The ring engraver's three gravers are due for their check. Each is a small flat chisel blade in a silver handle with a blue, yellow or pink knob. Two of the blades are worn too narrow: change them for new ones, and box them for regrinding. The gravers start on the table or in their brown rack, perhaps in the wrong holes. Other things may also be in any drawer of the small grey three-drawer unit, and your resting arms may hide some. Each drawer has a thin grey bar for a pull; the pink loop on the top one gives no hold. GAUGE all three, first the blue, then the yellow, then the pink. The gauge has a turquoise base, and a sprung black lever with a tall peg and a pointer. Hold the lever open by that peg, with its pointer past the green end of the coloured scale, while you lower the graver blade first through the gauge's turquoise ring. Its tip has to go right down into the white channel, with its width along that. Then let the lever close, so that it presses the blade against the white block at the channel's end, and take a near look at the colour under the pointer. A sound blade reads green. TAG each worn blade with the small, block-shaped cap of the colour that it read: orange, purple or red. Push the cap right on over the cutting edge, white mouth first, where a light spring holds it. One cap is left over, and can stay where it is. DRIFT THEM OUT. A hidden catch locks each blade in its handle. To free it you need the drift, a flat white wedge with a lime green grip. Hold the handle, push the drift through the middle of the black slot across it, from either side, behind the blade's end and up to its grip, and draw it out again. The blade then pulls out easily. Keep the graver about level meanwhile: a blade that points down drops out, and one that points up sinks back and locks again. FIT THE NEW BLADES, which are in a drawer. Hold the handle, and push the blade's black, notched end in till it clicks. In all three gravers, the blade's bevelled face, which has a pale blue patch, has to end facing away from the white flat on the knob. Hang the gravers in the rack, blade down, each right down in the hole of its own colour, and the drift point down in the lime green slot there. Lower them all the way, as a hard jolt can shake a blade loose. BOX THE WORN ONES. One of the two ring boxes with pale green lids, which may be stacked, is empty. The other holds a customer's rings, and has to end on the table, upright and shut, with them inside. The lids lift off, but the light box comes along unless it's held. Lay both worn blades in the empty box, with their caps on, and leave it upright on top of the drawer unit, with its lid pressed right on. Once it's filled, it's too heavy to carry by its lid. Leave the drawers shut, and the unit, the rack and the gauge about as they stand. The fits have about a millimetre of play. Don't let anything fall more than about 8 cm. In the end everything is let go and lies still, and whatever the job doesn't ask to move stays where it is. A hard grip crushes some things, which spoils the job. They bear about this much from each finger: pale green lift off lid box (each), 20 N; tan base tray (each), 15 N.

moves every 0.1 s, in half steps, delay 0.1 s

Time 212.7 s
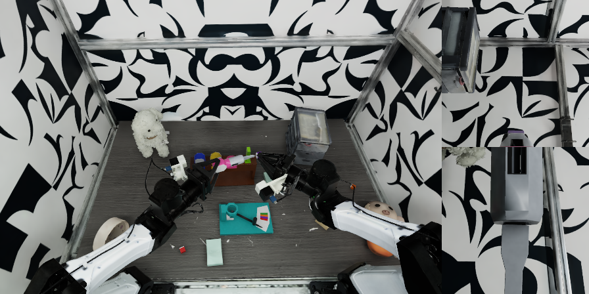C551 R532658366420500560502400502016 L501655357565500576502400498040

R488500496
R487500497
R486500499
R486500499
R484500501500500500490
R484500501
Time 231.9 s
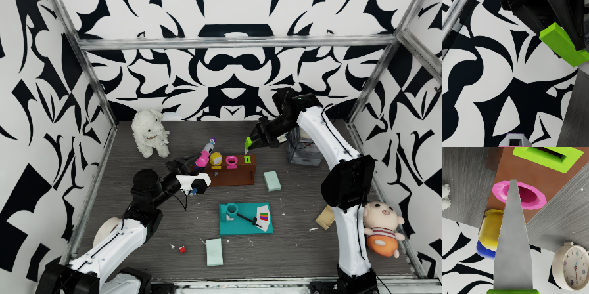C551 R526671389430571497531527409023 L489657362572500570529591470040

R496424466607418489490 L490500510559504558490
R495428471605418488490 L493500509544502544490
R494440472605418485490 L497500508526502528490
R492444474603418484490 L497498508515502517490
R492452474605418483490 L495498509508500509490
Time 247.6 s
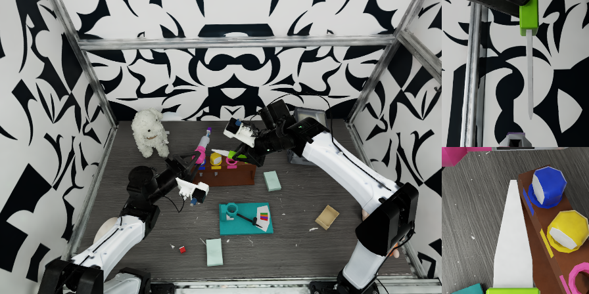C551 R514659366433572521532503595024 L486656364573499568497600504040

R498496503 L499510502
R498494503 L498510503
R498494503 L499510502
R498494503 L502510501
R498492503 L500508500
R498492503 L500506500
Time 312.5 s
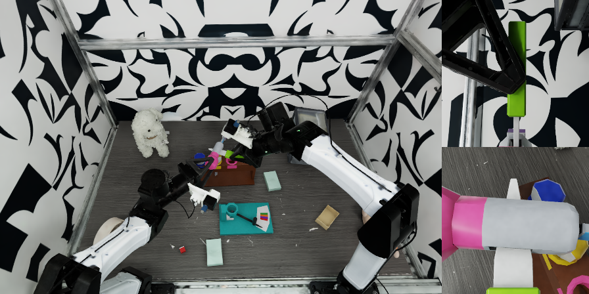C551 R512658366432569523531499595024 L497658360578501563496600504040

R502504501 L501502511500488500490
R502504501 L503502510500488500490
L503502510500490500490
L503502510500490500490
L504500508501490498490
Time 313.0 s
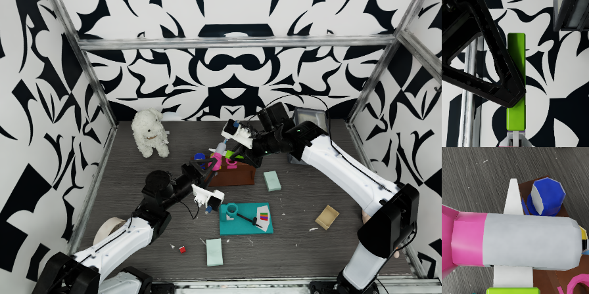C551 R512658366432569523532499595024 L499658359577501564496600503040

L504500508501490498490
L504500508501490498490
L504500508501492498490
L504498508501492498490
L504498508501492498490
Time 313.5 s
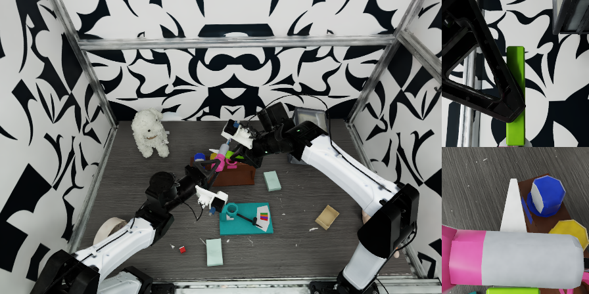C551 R512659366432570523532499595024 L501658358576501564496600503040

L505498506501492498490
L506498505501494498490
L508498503
L509498502
L509498502
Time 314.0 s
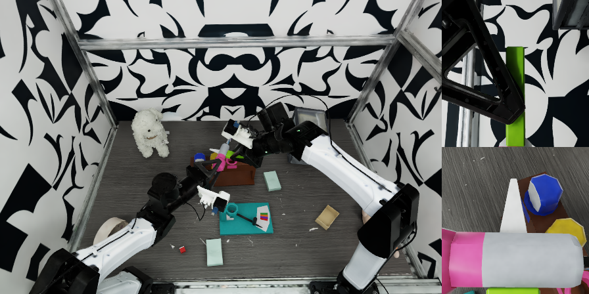C551 R512659366433570524532499595024 L502658359575501567495600503040

L507498501
R496498499 L506496502
R496498499 L506496502
R496498499 L506496502
R496498499 L507496501
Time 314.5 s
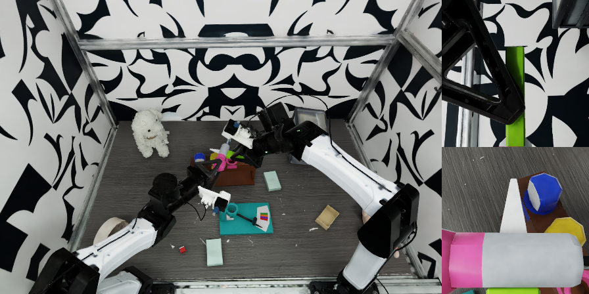C551 R512659367433570524533499595024 L502659359574501567495600503040

R496498499 L506496499
R494498498 L504496501
R494498498 L503496500
R494498498 L503496500
R494498498 L503496500
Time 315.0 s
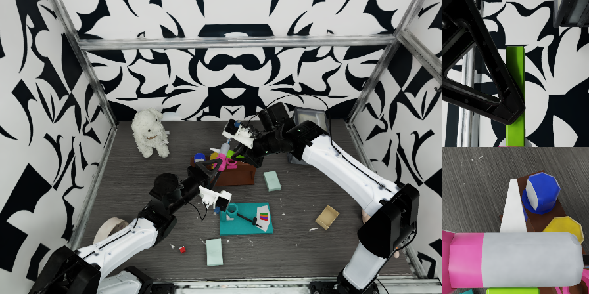C551 R513659367433570524533499594024 L503659359574501568496600503040

R494498498 L503496500
R494498498 L497498500500500500490
R494498498 L493498502500500503490
R494498498 L489498504500498503490
R494498498 L486496505
R494498498 L486496505
R495498496 L488496503
R498496496 L490496503
R498496496 L490494503
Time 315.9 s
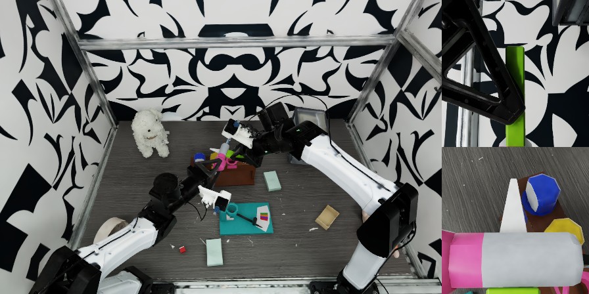C551 R512659367433570524533499594024 L502659359573501568495600503040

R498496496 L488496503500498503490
R498496496 L485496503
R498496496 L484496505502496504490
R501498496 L482496506502494504490
R502498497 L481496508502494504490
R502498497 L480496510500492503490
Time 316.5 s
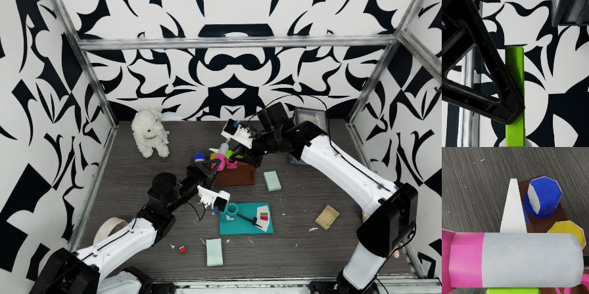C551 R512659367432570524532499595024 L502659359574502567494600504040

L480498510500492503490
R504498498 L479496511500492503490
R504498498 L476496512500492503490
R504498498 L473496512500492503490
R504500501 L473496512500492500490
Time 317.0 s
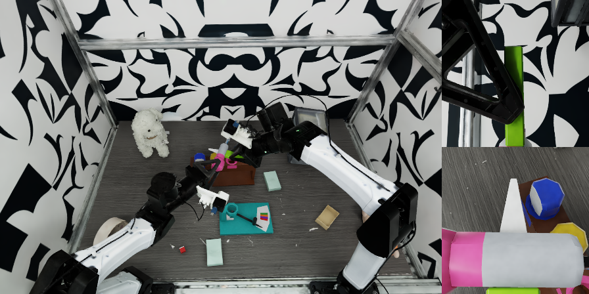C551 R511659367432569523532499595024 L501659359575502567493600504040

R504500501 L472496514500492500490
R506500502 L469496517500490500490
R506500502 L467496517500490500490
R506500502 L465496519500488500490
R508500503 L464496520500486500490
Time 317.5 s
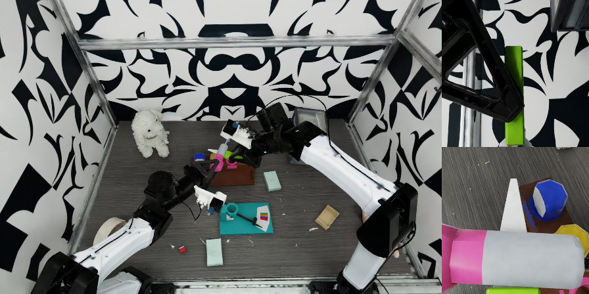C551 R511659366431569523531500595024 L500658358577502564493600505040

R508500503 L460496522500486500490
R508500503 L454498523500486500490
R508500506 L456498524500484500490
R509500507 L454496527500482500490
R508502506 L452498529500480500490
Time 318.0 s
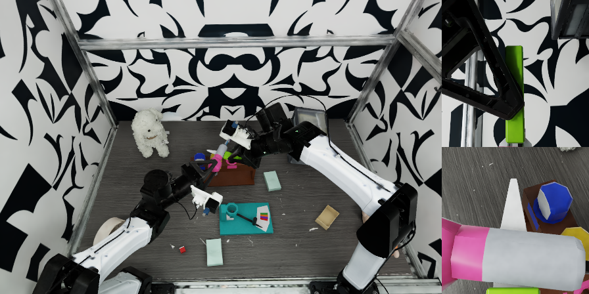C551 R510658365431569522530500595024 L499658358580502560494600505040

R508502506 L450498532498478499490
R508502506 L447498532498476499490
R508502506 L445498535498476499490
R508502506 L446498534498476499490
R508502506 L445498535498476499490
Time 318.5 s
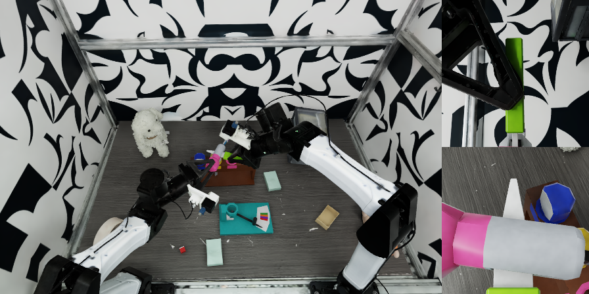C551 R510658365431569521529500596024 L497658358581502559494600506040

R506502505 L445498535498476499490
R506502505 L446498534498476499490
R508502506 L445498535498476499490
R506502505 L446498534498476499490
R505502504 L449498534497476498490
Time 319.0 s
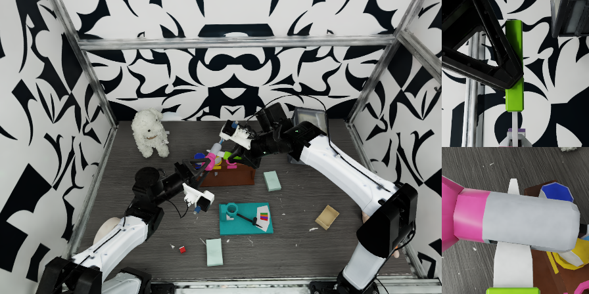C551 R510658365431569522530500595024 L494658359581502559494600506040

R505502504 L447498535497476498490
R503502502 L447498535497474498490
R503502502 L445498538497474498490
L449498536498474499490
L455498536498474499490
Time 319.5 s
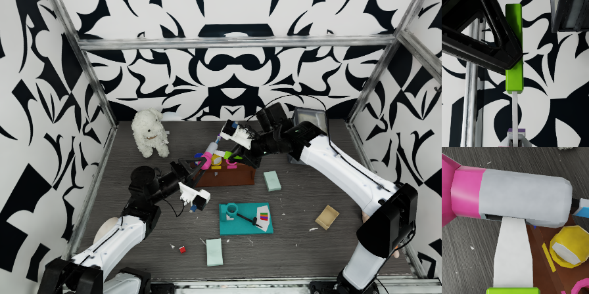C551 R511658366431569522530499595024 L491658360581502559494600505040

L459498534498474499490
L460498532498474499490
L460498532498474499490
L460498532498474499490
L463498532498476499490
R496500495 L470498525498480499490
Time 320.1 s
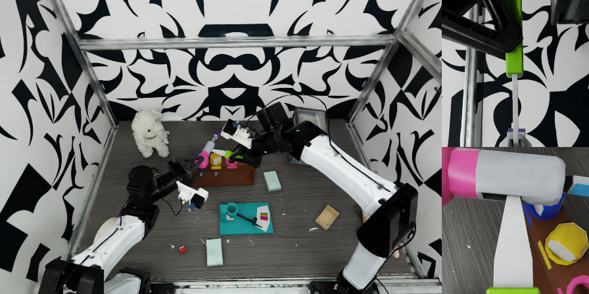C551 R512659367433570524532498595023 L488658362578502562494600505040

R490498490499494504490 L483498515498488499490
R482494484499490507490 L496504505497494498490
R482494484499490507490 L500508500
R483494486499492507490 L502508497
R486492489499492507490 L506508495
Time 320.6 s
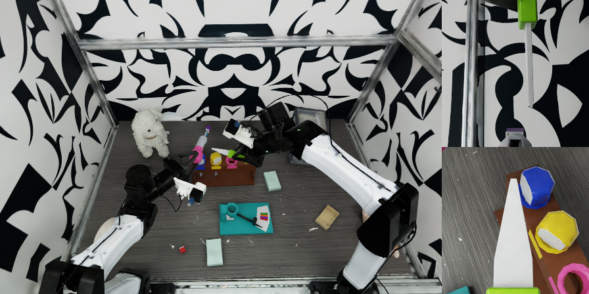C551 R514660368434571525534498594024 L484657365573501569494600505040

R488492493501494506490 L506508495
R491492493 L504508495
R494496495 L502508497
R498498499 L502508497
L502508497
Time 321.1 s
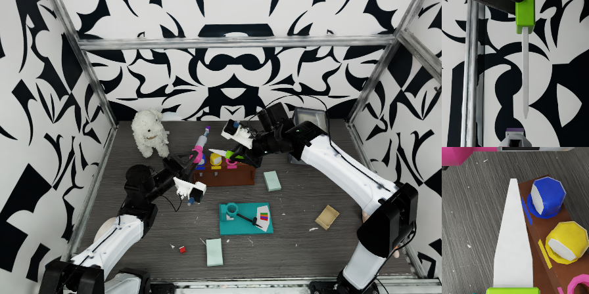C551 R512659366432569523531500595024 L484657365573501569495600505040

L502508497
L502508497
L501506498
L501504498
hold
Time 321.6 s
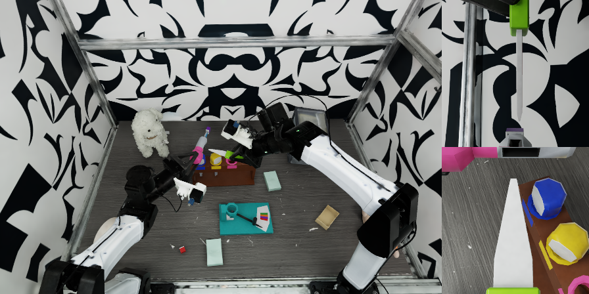C551 R512659366431569523531500595024 L485657365573501569495600504040

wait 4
R506498499
R510498497503498500490
R522508484504492501490
R535520471506486502490
R548546448504476501490
R553564432506468502490
R555582413506460502490
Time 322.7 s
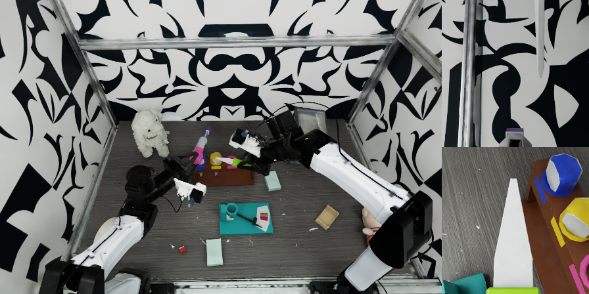C551 R519664360431570519525498597023 L485658365573501569495600504040

R554592405506456502490
R552592404506454502490
R551592405505452504490
R552592404505452504490
R553594402505452504490
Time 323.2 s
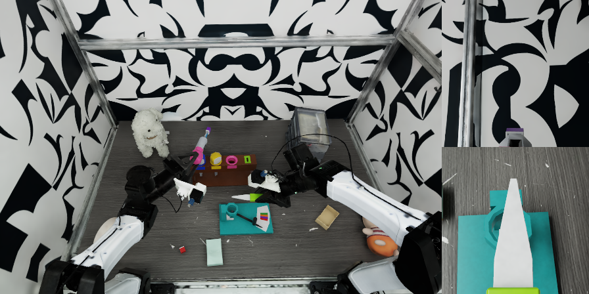C551 R533684341430571502502498600023 L485658365573501569495600504040

R556596399503452502490
R556596399503452502490
R555594403502456501490
R555594403500458503490
R540582425498470503490
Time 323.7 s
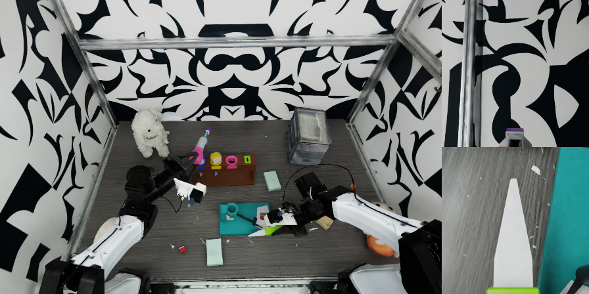C551 R546705322433573485476498597023 L485658365573501569495600504040

R527570445495480504490
R510556467494488505490
R503550480490494503490
R502538481488496503490
R503528480486498502490
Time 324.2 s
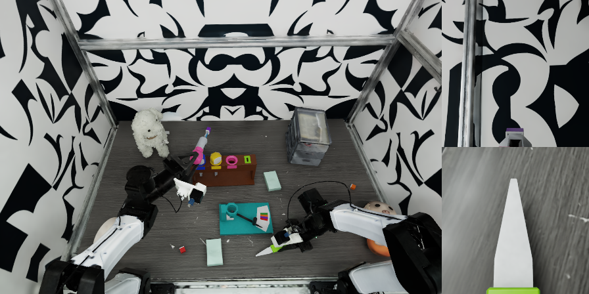C551 R550717315435573480466495594024 L485658365573501569495600504040

R503518480486498502490
R502512478486500502490
R500512480484500501490
R502516478484500501490
R504520475482500501490
